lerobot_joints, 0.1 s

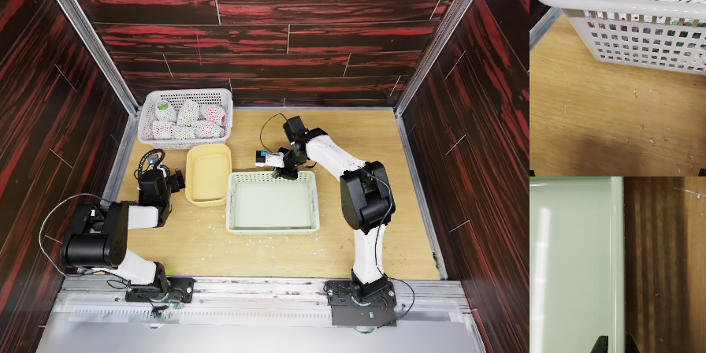R joints 24 118 91 -48 -28 -62, 371 -45 86, 1 51 -86, 100 1 1, 6. L joints 1 91 23 39 -15 -4, 378 351 69, 84 27 -47, 28 -96 -6, 89. Camera -102 -33 916, 49 2 -87, 2 -100 -2
{"right_j1.pos": 24.1, "right_j2.pos": 118.3, "right_j3.pos": 91.2, "right_j4.pos": -48.0, "right_j5.pos": -27.7, "right_j6.pos": -62.4, "right_grip.pos": 7, "left_j1.pos": 0.7, "left_j2.pos": 90.9, "left_j3.pos": 22.8, "left_j4.pos": 39.4, "left_j5.pos": -15.4, "left_j6.pos": -4.3, "left_grip.pos": 100}

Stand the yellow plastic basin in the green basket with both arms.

{"right_j1.pos": 24.7, "right_j2.pos": 119.5, "right_j3.pos": 89.7, "right_j4.pos": -44.2, "right_j5.pos": -32.1, "right_j6.pos": -60.3, "right_grip.pos": 0, "left_j1.pos": 0.6, "left_j2.pos": 90.9, "left_j3.pos": 22.8, "left_j4.pos": 39.4, "left_j5.pos": -14.9, "left_j6.pos": -4.3, "left_grip.pos": 100}
